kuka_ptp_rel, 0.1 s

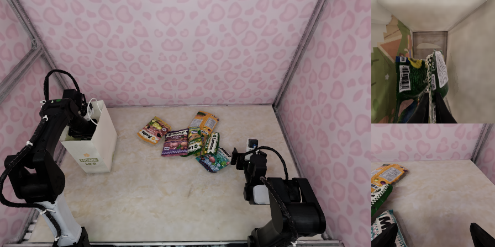R joints -2 90 18 54 3 0, 383 -325 91, 94 -7 -32, -7 -100 1, 93. L joints 6 110 104 -69 3 3, 424 345 166, 26 -1 -97, 5 -100 2, 11. Camera -116 -66 880, 64 1 -77, -1 -100 -1

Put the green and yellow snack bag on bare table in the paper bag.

L: GRIP(8.2)
